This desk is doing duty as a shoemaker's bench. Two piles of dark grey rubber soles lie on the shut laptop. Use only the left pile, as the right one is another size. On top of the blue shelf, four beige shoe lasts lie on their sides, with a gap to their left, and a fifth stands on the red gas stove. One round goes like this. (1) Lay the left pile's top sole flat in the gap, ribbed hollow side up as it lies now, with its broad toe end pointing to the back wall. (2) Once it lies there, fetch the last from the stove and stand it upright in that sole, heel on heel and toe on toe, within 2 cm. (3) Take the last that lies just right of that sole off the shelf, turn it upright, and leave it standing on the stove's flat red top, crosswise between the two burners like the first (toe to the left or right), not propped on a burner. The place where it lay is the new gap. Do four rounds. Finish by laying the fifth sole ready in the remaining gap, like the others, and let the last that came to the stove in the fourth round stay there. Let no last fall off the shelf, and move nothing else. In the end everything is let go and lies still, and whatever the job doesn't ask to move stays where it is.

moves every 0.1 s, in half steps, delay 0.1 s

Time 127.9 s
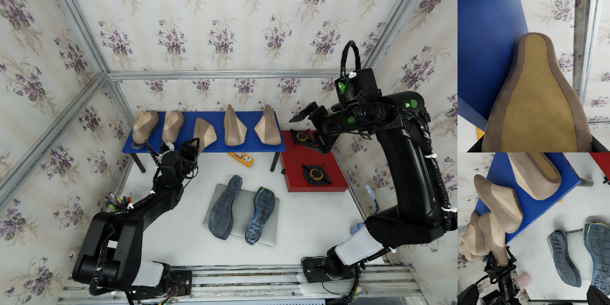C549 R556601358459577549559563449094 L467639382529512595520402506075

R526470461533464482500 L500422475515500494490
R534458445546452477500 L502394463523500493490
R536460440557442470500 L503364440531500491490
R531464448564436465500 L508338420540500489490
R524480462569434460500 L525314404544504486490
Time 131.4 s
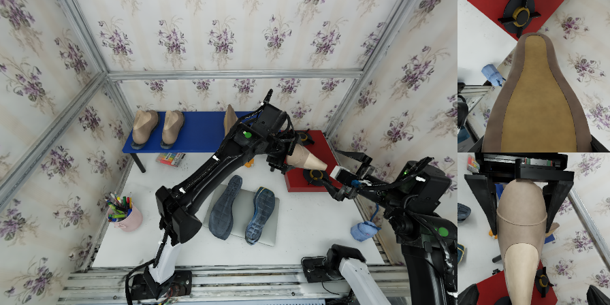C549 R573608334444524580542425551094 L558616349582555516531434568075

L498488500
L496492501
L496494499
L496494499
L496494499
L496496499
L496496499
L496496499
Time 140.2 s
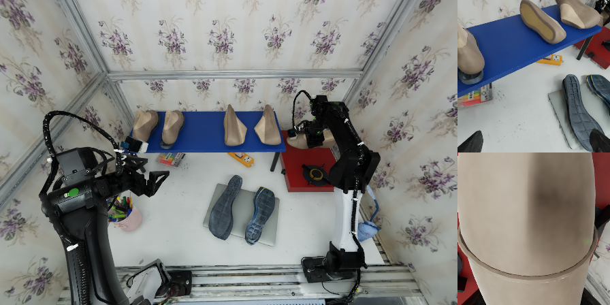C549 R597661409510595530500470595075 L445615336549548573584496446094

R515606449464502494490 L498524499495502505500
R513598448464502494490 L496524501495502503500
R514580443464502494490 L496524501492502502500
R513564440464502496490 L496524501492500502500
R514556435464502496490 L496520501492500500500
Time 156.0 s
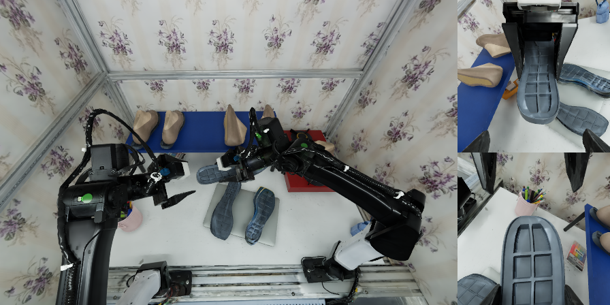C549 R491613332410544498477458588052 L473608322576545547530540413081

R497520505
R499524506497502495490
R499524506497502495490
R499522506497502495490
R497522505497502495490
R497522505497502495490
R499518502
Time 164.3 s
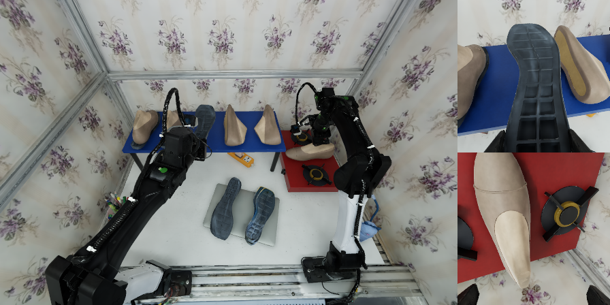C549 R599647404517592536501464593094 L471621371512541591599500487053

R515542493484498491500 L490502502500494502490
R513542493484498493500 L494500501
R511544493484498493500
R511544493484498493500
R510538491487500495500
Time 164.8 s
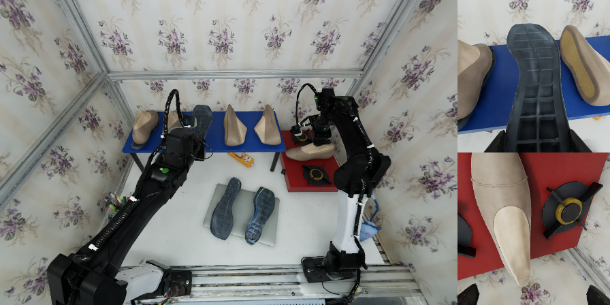C549 R600648404519592535500465594094 L470621372509540591600501490053

R508526490489500496500
R504512491493500497500
R501504494
R499502496
hold
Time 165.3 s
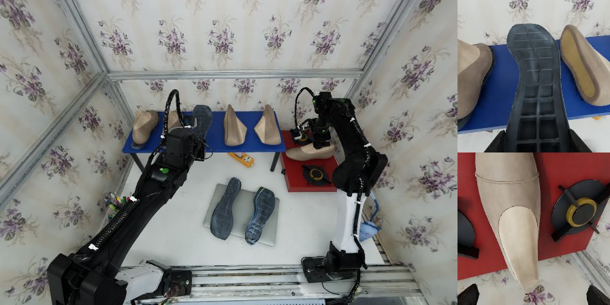C549 R602652404521593530499469595094 L470621372508541591600501490053

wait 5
L501508524
L501516549
L500530580498498500490
L494532600
L493518596
L493504584512500499490
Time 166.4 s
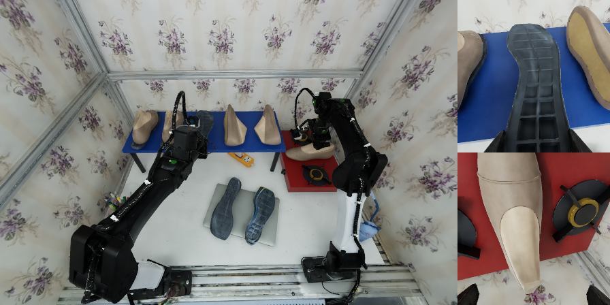C549 R602653403521593529499470595094 L470633382508548588600501491053

L494496563514502499490
L496498552514502499490
L499506539514502499490
L498518529512500499490
L498526519510500500490
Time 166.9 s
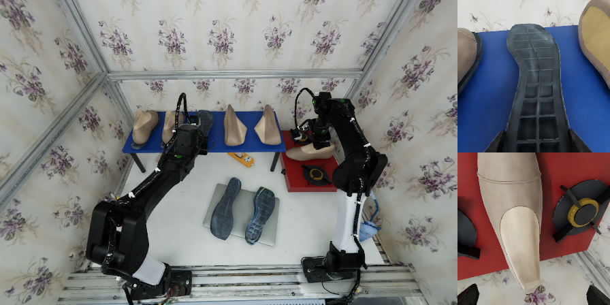C549 R602653403521593529499470595094 L469639391508545589600500491053

L495534513506500501490
L495520513
L497504513
L496500511
L494500510
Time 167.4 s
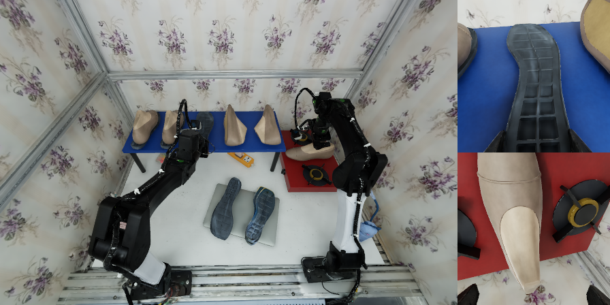C549 R602653403521593529499470595094 L469643392508543590600500491053

L494502508
L494504508
L496506507
L497504505
hold
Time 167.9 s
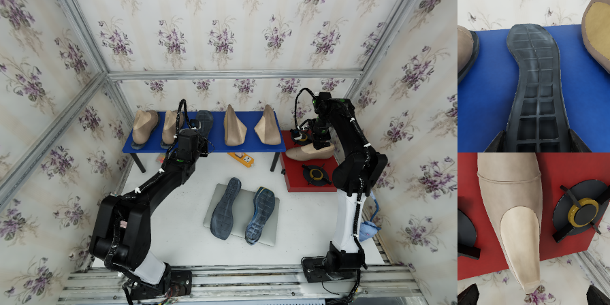C549 R602653403521593529499470595094 L469643393508542590600500491053

hold
hold
hold
L500498500500500500522
L500498500500500500522
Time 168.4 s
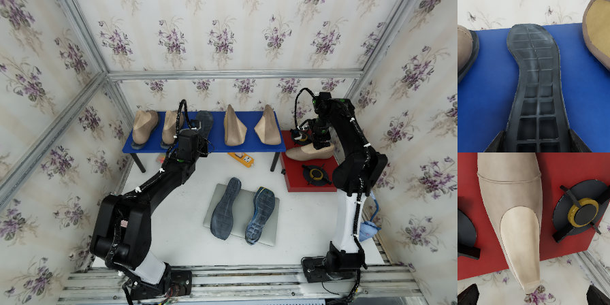C549 R602653403521593529499470595094 L469643393508542590600501491055

L500498500500500500519
L499512494494500501500
L498518492490500502500
L498518492490500502500
L499500476490500502500
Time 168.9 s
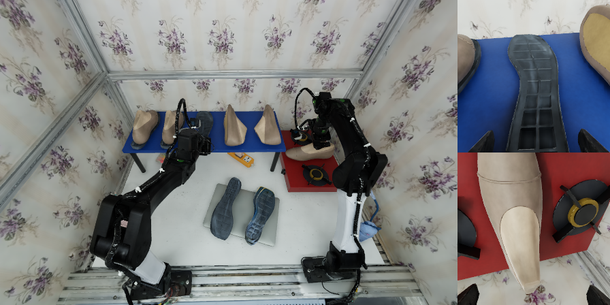C549 R602653403521593529499470595094 L469642394508539592600501491074

L501476461492500502500
L510436436499502504500
L520404417505504505500
L571410432519514518521
L615434455527524535521
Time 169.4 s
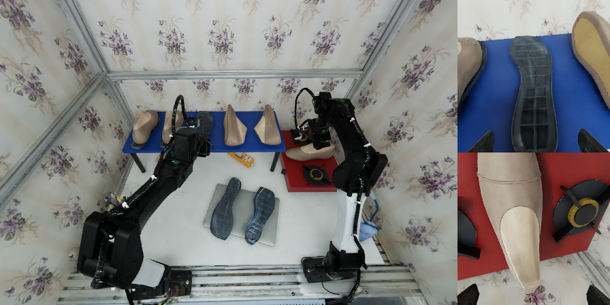C549 R602653403521593529499470595094 L470632385509539592599502489079

R493520497492500502500 L647472478534528548511
R485542497484498502500 L652488490541526552500
R479574497474498504500 L647492487548520548500
R477596499470498503500 L643494477552518546500
R484598500476498503500 L638494458553514541500
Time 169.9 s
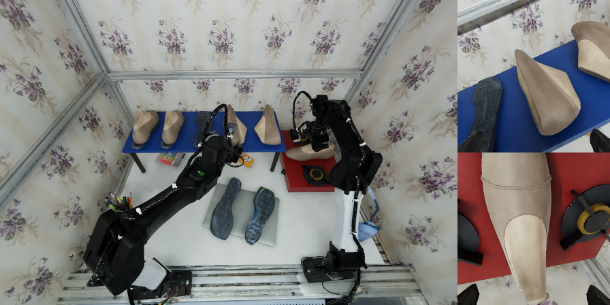C549 R601662403521596520499480598094 L505626377524520595588536470094

R490586502486500503500 L633492445554512537500
R497568507 L623492429553508533500
R501558514 L613494419550504530500
R503542520507500503500 L593498413544502523500
R503530520507500503500 L576500413541500519500
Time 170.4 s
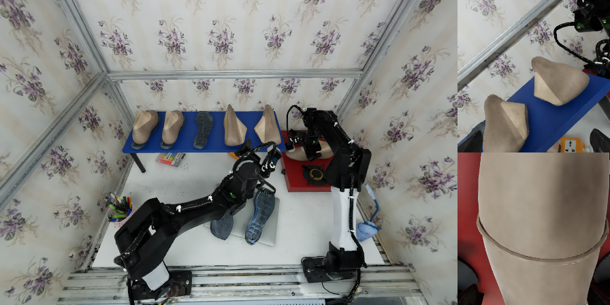C549 R600678402520597511498489599094 L533626363535498594573563474094

R502514516507500503500 L557504419534496515500
R504510509 L546508424529496512500
R505510505 L534512433523496509500
R505510503 L523516441518496508500
R506510501 L516518453512496506500
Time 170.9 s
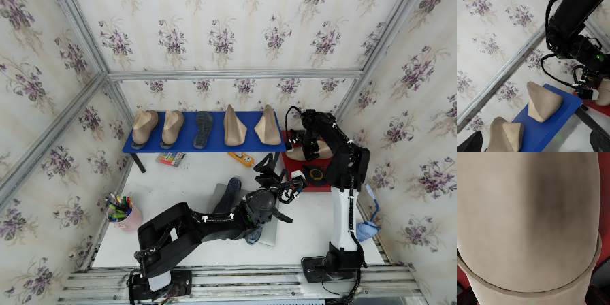C549 R600678404520597515498486599094 L544625349538484591568572484094

R506510501 L513520460510496506500
R506510501500500502460 L508522473505496505500
R506510499498500500460 L505524485
R507510494496502501460 L502526491
R506508499498502500460 L503526493
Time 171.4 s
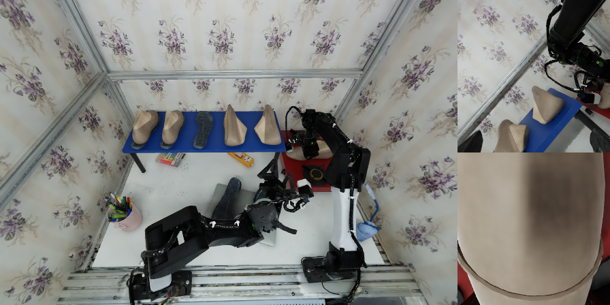C549 R600678405520597516497485599076 L545624343536478591567574491094

R506508499498502500460 L504528493
R506508499498502500460 L505526495
R506508499 L505518495
R506508499 L501508498
R506508499
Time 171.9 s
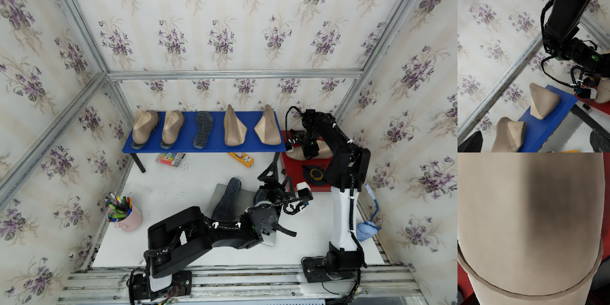C549 R600678405520597516497485599076 L546628343536480591565575490094

R506508499
R506508499
R506508499
R506508499
R506508499
R506508499
R506508499
R506508499
R506508499
R506508499
R505482495
R506456488
R508416480502502501490
R506380472506502501490
R503352469519512504490
R500326471532522507490
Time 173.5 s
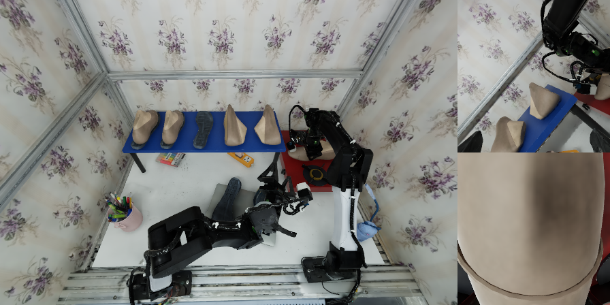C549 R602675401517598511500489599076 L545628343536480591566575490094

R499324476544546521490
R497332480548564532490
R485352481547578543490
R465374483542584548490
R439382485539586555490
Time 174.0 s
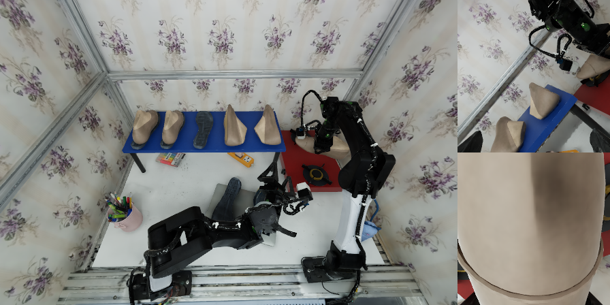C549 R604656396507597522534477591076 L545628343536480591566575490094

R421378487538586559490
R407368487539586563490
R396358485538584565490
R389358480533582570490
R388358477527582574490
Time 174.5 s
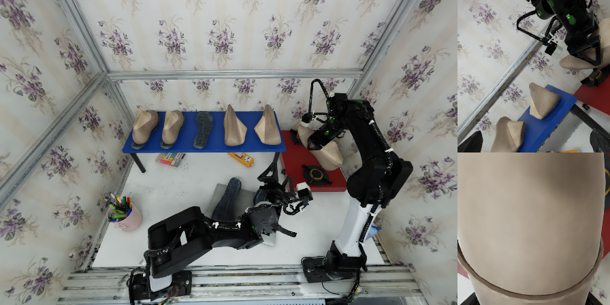C549 R592644390489594532585492553076 L545628343536480591566575490094

R390364470520580578490
R391368464516576580490
R396370460512570579490
R400372459510564578490
R410374465510554572490
